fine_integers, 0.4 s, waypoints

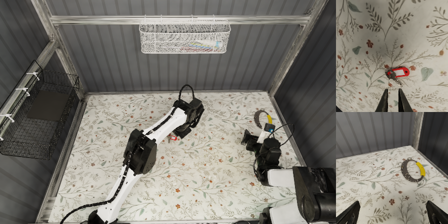R 370 -352 110, 94 -20 -29, -24 -97 -8, 95. L 422 22 65, 27 21 -94, -70 -63 -34, 15. Camera -121 56 884, 63 0 -77, -2 -100 -1
36963,-35199,10992,24306,-3628,18271,9520,42179,2187,6500,-25761,11489,-2342,1529

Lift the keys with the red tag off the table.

36965,-35198,10998,24305,-3628,18274,9520,41926,3214,6189,-25435,11407,-1786,1478
